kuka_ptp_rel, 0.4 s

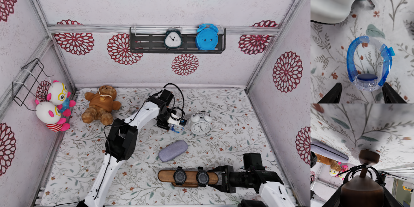R joints -6 47 20 -48 -51 87, 145 -188 78, 24 75 -62, -95 6 -30, 51. L joints -32 145 126 -50 15 83, 460 -39 33, 16 -41 -90, -85 41 -34, 61. Camera -113 64 882, 64 -2 -76, -1 -100 1

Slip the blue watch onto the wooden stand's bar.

R: GRIP(45.7)
L: PTP_REL {A1 0.02, A2 0.14, A3 0.28, A4 -0.25, A5 -0.04, A6 -0.14}
L: GRIP(60.6)
